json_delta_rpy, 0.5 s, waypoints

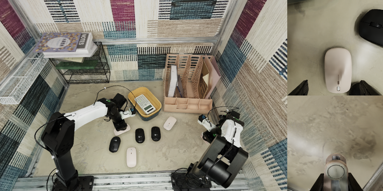R 204 -428 90, 23 13 -97, 48 -88 -1, 33. L 314 68 73, 9 -19 -98, -92 -39 0, 75. Camera -115 -65 875, 63 -1 -78, -3 -100 -1

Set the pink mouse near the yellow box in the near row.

{"right": {"position": {"x": -0.1, "y": 0.4, "z": -0.3}, "rotation": {"roll": 0.0, "pitch": 0.5, "yaw": 0.0}, "grip": 0.00}, "left": {"position": {"x": -6.4, "y": 16.4, "z": 3.3}, "rotation": {"roll": -0.8, "pitch": 0.3, "yaw": -1.4}, "grip": 0.82}}
